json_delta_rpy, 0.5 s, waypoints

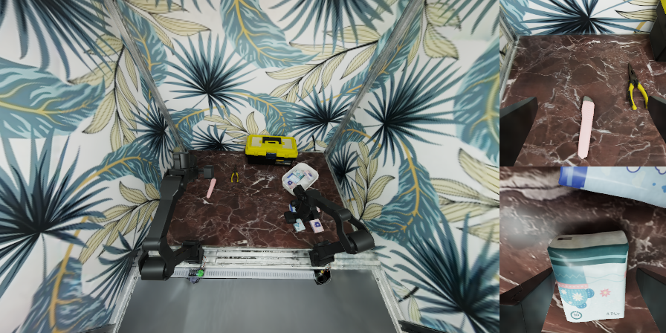R 178 -243 26, -19 2 -98, 19 -98 -6, 64. L 354 302 285, 76 -2 -64, -1 -100 2, 86. Camera -95 40 891, 61 0 -79, 2 -100 1

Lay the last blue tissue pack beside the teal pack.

{"right": {"position": {"x": -0.4, "y": -0.1, "z": 34.8}, "rotation": {"roll": 0.0, "pitch": 0.1, "yaw": 0.0}, "grip": 0.64}, "left": {"position": {"x": 0.0, "y": -0.2, "z": 0.1}, "rotation": {"roll": -0.1, "pitch": -0.1, "yaw": 0.1}}}
